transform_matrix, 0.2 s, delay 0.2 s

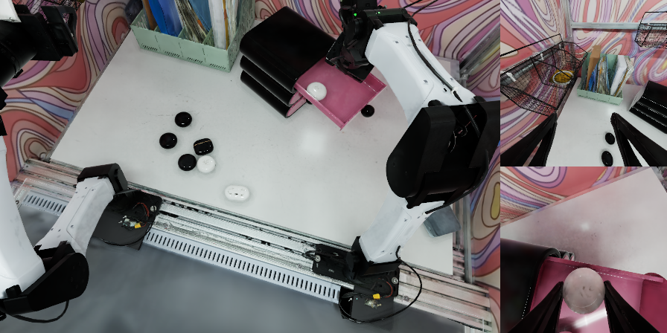R 456 -168 168, 53 -10 -84, -33 -94 -10, 51. L 198 362 387, 93 23 -27, 24 -97 0, 72. Camera -96 -66 696, 38 10 -92, 28 -96 0
right matrix: 0.780 -0.328 0.533 0.456 -0.328 -0.940 -0.099 -0.168 0.533 -0.098 -0.840 0.168; gripper: 0.051
left matrix: 0.265 0.242 0.933 0.198 0.069 -0.970 0.232 0.362 0.962 0.003 -0.273 0.387; gripper: 0.072

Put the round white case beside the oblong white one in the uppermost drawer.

right matrix: 0.773 -0.298 0.560 0.466 -0.320 -0.946 -0.062 -0.160 0.548 -0.131 -0.826 0.158; gripper: 0.026
left matrix: 0.266 0.244 0.933 0.198 0.070 -0.970 0.233 0.362 0.961 0.004 -0.275 0.387
